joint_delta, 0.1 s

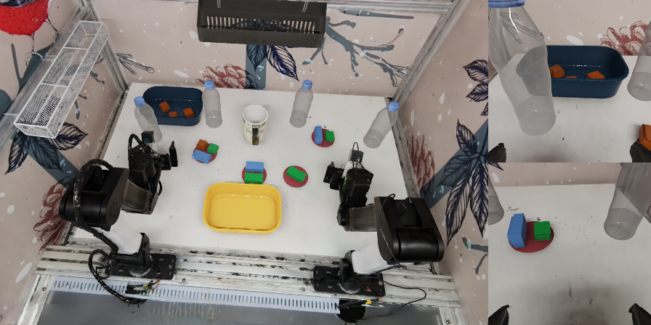R joints 4 84 12 50 12 3, 351 -319 85, 91 -15 -38, -15 -99 4, 91. L joints -1 89 13 65 -6 0, 372 315 116, 97 9 -22, 9 -100 -2, 91. Camera -192 -7 946, 53 3 -85, 7 -100 1

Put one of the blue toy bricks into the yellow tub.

R577449557296538565500
